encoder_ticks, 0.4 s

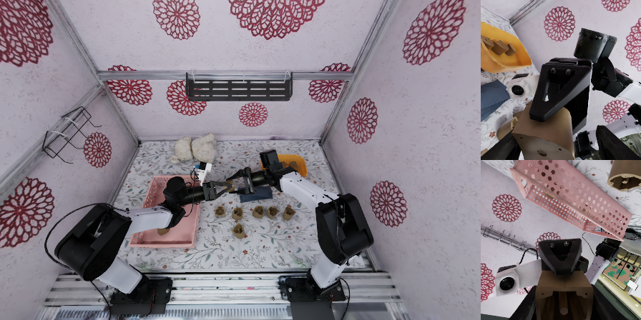R joints 21 102 69 -15 -66 107, 323 -9 193, -7 95 -31, -86 -22 -47, 44. L joints -27 97 37 59 47 -60, 311 5 203, 26 -97 0, -49 -13 86, 71. Camera -52 -41 799, 64 -1 -77, -1 -100 0
2290,3207,2838,1877,1301,3263,44,1742,3151,2473,2721,2586,1364,71

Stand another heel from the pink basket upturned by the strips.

2252,3174,2914,1536,1408,3027,30,1805,3161,2461,2739,2658,1377,72
